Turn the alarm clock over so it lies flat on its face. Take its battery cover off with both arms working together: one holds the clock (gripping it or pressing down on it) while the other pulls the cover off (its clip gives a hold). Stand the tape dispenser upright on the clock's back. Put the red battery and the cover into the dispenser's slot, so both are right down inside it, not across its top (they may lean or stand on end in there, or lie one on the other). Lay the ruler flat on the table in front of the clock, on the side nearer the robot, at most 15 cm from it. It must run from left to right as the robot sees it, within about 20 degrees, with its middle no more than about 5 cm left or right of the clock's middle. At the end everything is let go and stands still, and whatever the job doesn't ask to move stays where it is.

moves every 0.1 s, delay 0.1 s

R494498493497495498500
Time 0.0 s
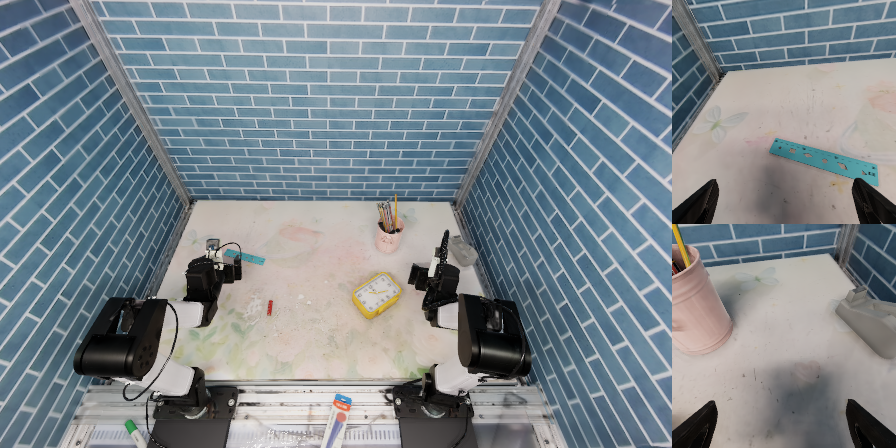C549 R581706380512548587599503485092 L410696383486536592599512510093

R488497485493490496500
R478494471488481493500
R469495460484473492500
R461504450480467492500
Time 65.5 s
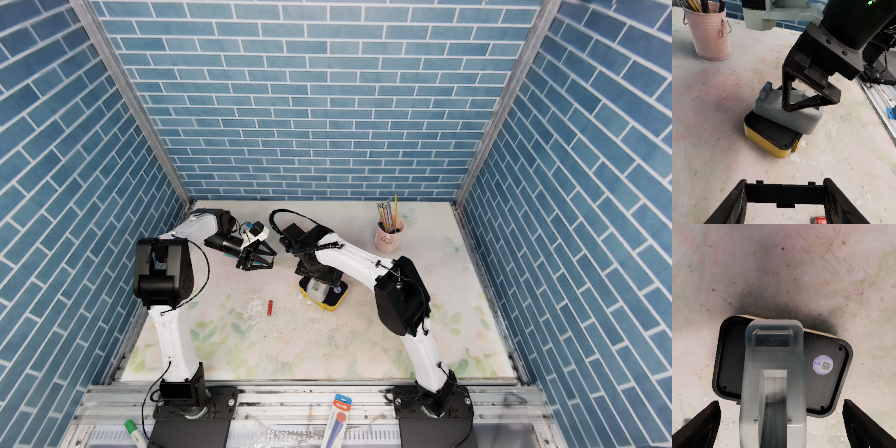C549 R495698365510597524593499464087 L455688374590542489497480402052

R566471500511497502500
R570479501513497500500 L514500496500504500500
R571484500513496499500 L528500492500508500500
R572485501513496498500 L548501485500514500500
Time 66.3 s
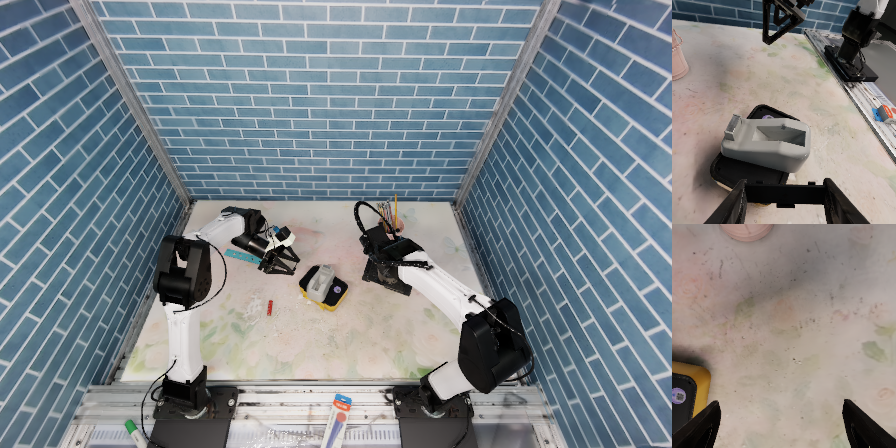C549 R544691358516593532592498462087 L475688367585543470477480405052

R510491506507498499500 L549502486499513499500
R500492508506498500500 L528501490498507500500
R499492507506499500500 L513499495498503500500
R499492506506499501500 L502499498
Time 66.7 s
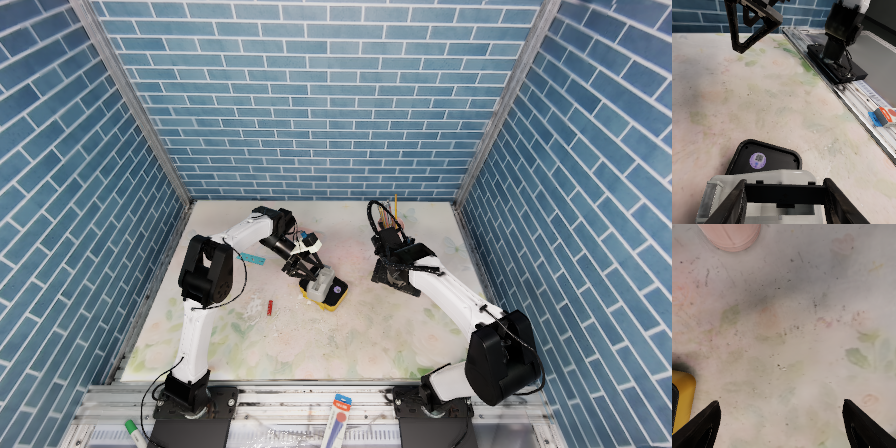C549 R549690358517593534593497462087 L490689363580543459463482409052

R499492506506499501500
R499493505505500501500
R499494503504500500500
R500497502
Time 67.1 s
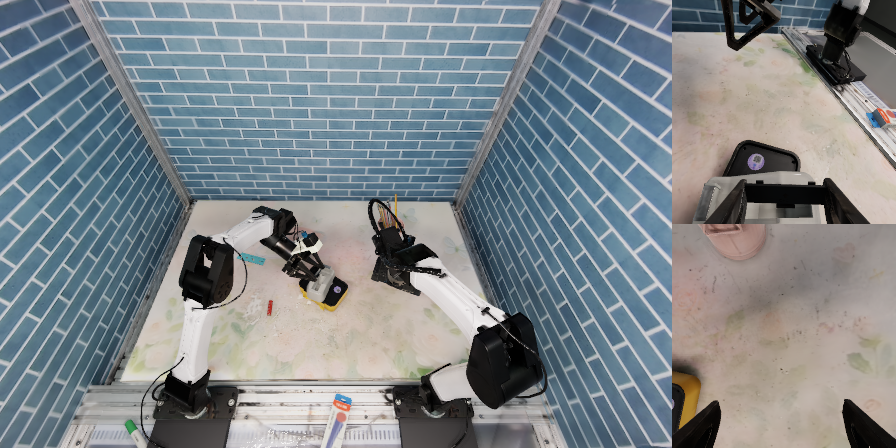C549 R549689359516591538593499463087 L491689363580543458463481409052

hold
hold
hold
hold
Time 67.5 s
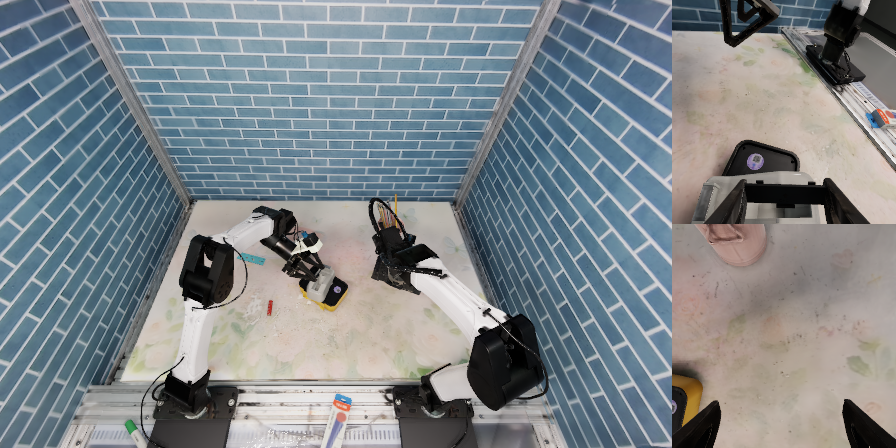C549 R549689359516591539593499463087 L491689363580543458463480409052

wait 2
L500506500500499499500
L498513501500498500500
L498519501
L498521501
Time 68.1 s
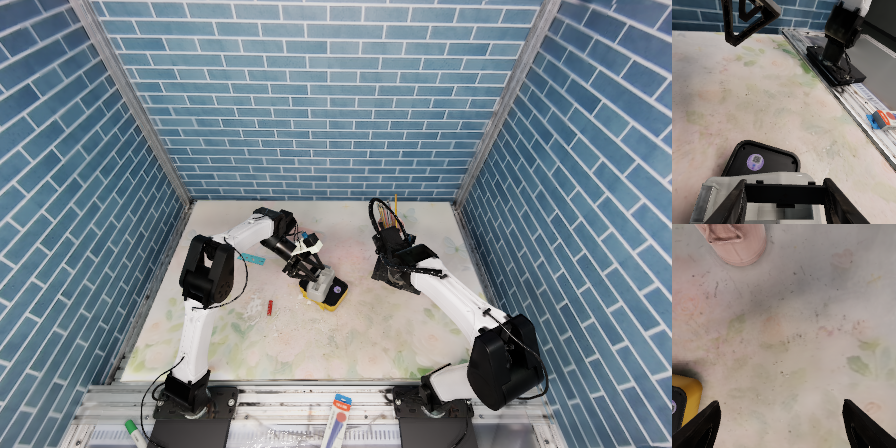C549 R549689359516591539593499463087 L491691362581542458464479409052

L499520503
L499522502
L498521502
L498519501
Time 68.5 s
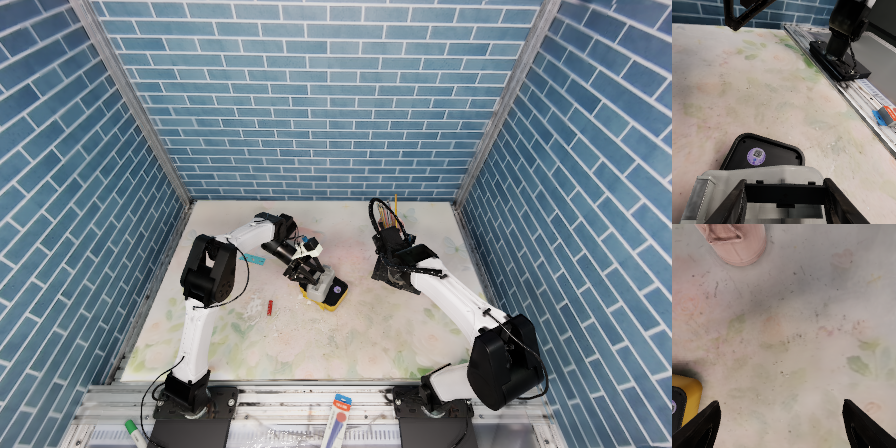C549 R549689359517591539593499463087 L491696363581542459464479409052

L498513501
L498509500
L498506500501499500514
L498505500500500500512
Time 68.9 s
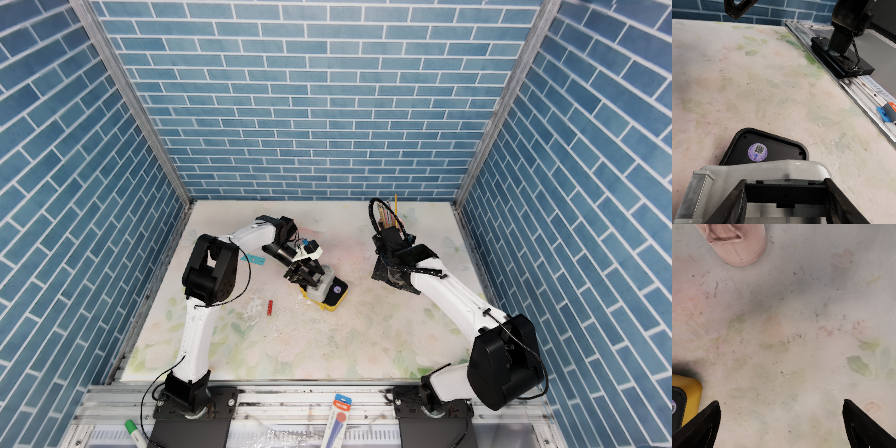C549 R549689359517591539593499463087 L491698363581542459465480409054

L498505500500500500507
L498504500
L498503500
L499502499
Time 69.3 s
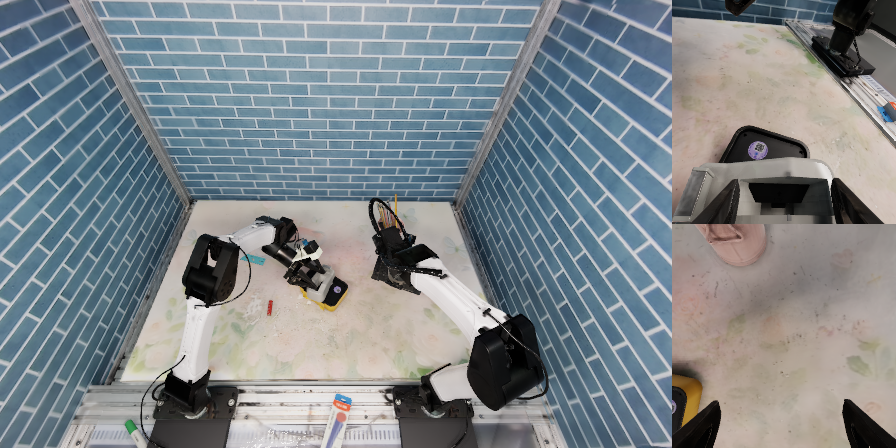C549 R549689359517591539593499463087 L490699363581542459465479409063

L499502499
hold
hold
hold
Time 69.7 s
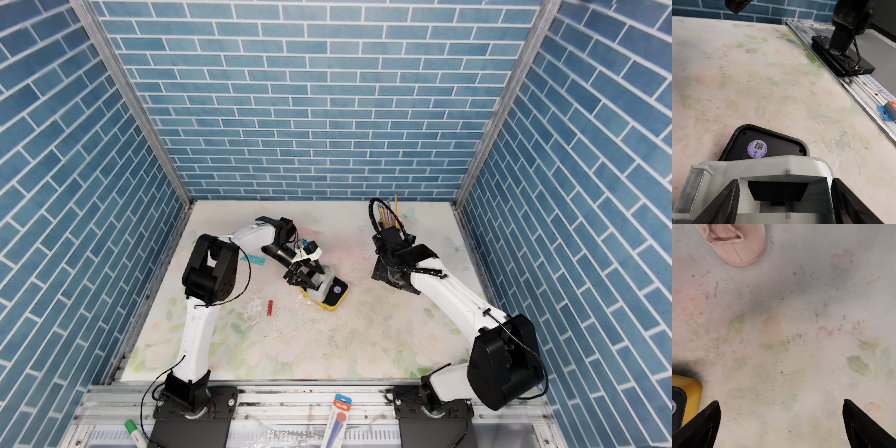C549 R549689359517591539593499463087 L490699363581542459465479409063

hold
hold
L499493499499500501500
L499485498
L493471496497498510500
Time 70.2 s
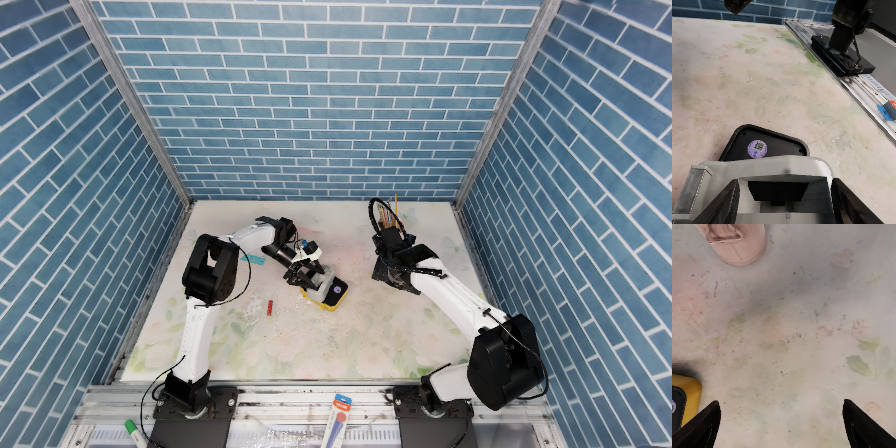C549 R549689359517591539593499463087 L490699363581542459465479409063

L488458495497497518500
L477462496498490534495
L468470495499484546495
L462485497501474552492
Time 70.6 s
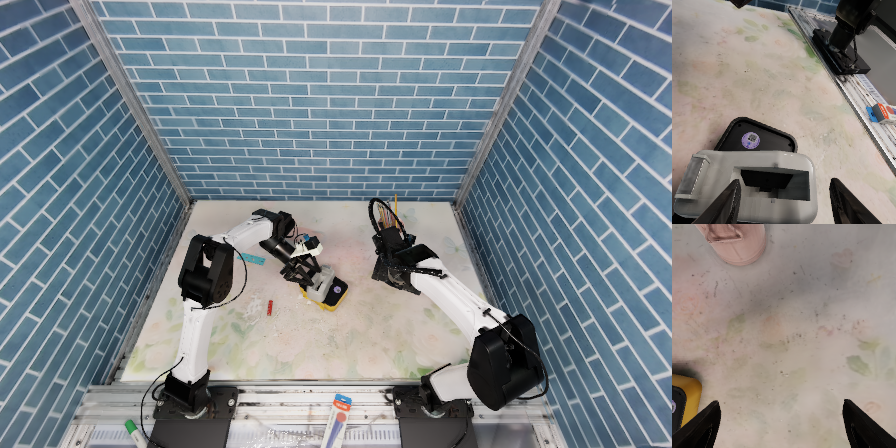C549 R549689359517591539593499463087 L487693362575554461473470409060

L460501502504465553492
L463511502507459547492
L467513506513455541492
L469509510519452532492
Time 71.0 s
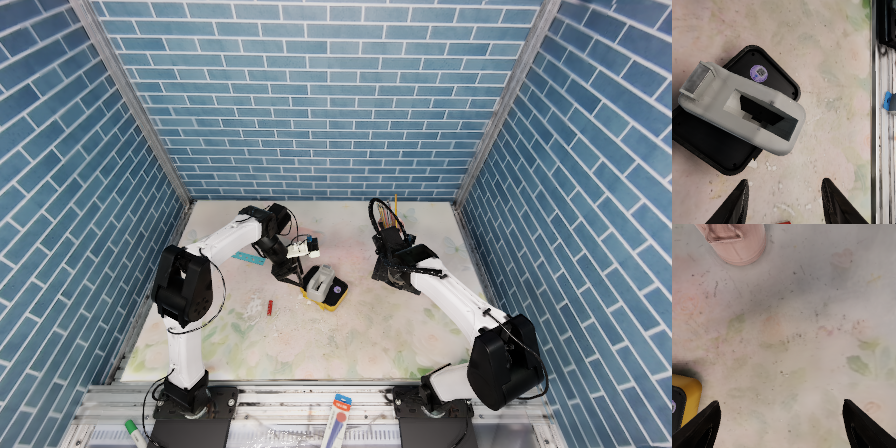C549 R549689359517591539593499463087 L476694359550584478516466407049

L471504514525449525493
L473501516529447517492
L475498518532446512493
L476496519534445504495
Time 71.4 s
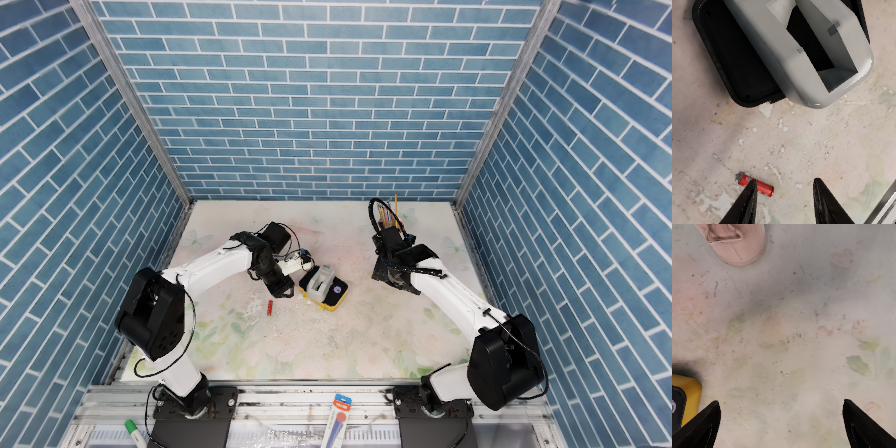C549 R549689359517591539593499463087 L466701353526596506560488421037

L477493520536445499500
L478491519537446493500
L480488519539447488500
L481488517539451484500
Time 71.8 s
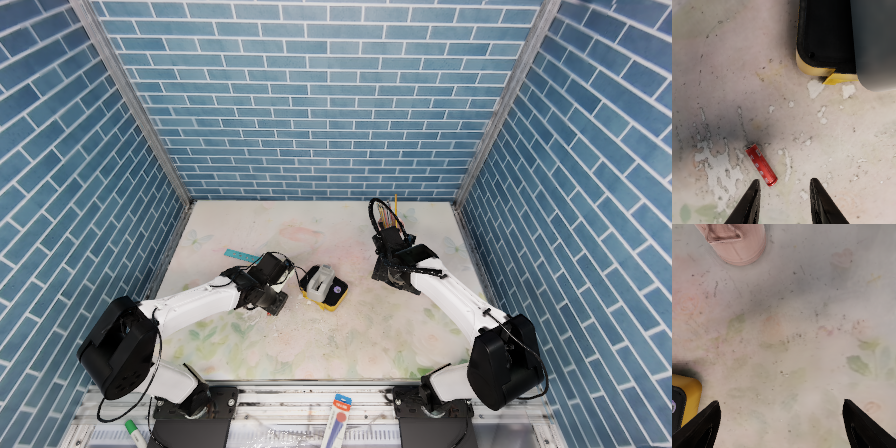C549 R549689359517591539593499463087 L457707349510593536589508455034

L482487515538455481500
L486488514533463482500
L491489513529471484500
L495489511522480489500
